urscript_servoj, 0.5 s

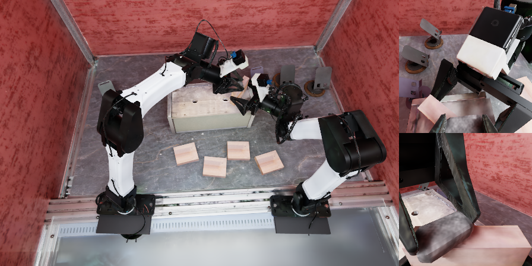R joints 14 96 34 59 -41 -2, 377 -100 182, 58 81 -7, 82 -58 1, 86. L joints -34 115 100 -28 46 35, 365 -88 234, 1 -88 -47, -100 -1 -1, 36. Camera -138 35 845, 46 2 -89, 1 -100 -1
servoj([0.2491, 1.6823, 0.5883, 1.0282, -0.7161, -0.0308]) # right
rq_move(26) # right
servoj([-0.5855, 1.9993, 1.7529, -0.4960, 0.8101, 0.6034]) # left
rq_move(160) # left

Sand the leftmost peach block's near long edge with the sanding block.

rq_move(133) # right
servoj([-0.5858, 2.0085, 1.7499, -0.5231, 0.7827, 0.6103]) # left
rq_move(171) # left
